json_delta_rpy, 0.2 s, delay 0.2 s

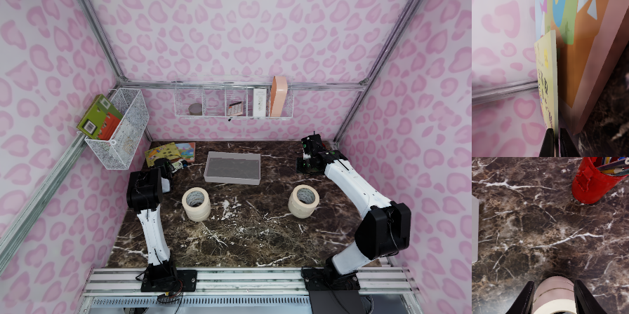R 398 -248 179, 50 -9 -86, -12 -99 3, 39. L 555 439 32, 88 32 -35, -33 -11 -94, 7. Camera -115 58 880, 64 -1 -77, -1 -100 0

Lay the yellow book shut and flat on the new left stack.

{"right": {"position": {"x": 13.7, "y": -6.8, "z": 1.1}, "rotation": {"roll": -0.5, "pitch": -0.4, "yaw": -2.2}, "grip": 0.36}, "left": {"position": {"x": -4.5, "y": -3.5, "z": 19.3}, "rotation": {"roll": 0.2, "pitch": -0.1, "yaw": -0.3}, "grip": 0.00}}
